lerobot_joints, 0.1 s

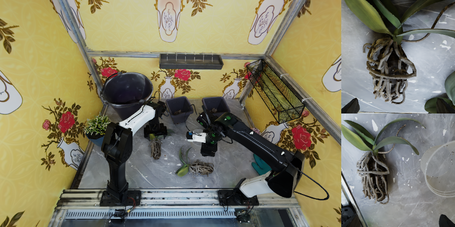R joints 41 83 80 -80 -2 -36, 200 -127 189, 8 11 -99, 97 -23 5, 84. L joints -27 110 93 -77 7 -34, 297 132 114, -13 -6 -99, 13 -99 5, 83. Camera -141 67 857, 65 -2 -76, -1 -100 2
{"right_j1.pos": 40.8, "right_j2.pos": 83.2, "right_j3.pos": 79.9, "right_j4.pos": -79.7, "right_j5.pos": -2.4, "right_j6.pos": -36.1, "right_grip.pos": 90, "left_j1.pos": -26.9, "left_j2.pos": 110.3, "left_j3.pos": 92.9, "left_j4.pos": -77.3, "left_j5.pos": 6.7, "left_j6.pos": -34.4, "left_grip.pos": 89}

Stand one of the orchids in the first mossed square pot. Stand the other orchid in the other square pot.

{"right_j1.pos": 46.6, "right_j2.pos": 83.1, "right_j3.pos": 74.9, "right_j4.pos": -80.8, "right_j5.pos": -2.0, "right_j6.pos": -37.8, "right_grip.pos": 90, "left_j1.pos": -27.3, "left_j2.pos": 110.6, "left_j3.pos": 92.4, "left_j4.pos": -79.0, "left_j5.pos": 6.4, "left_j6.pos": -34.9, "left_grip.pos": 90}
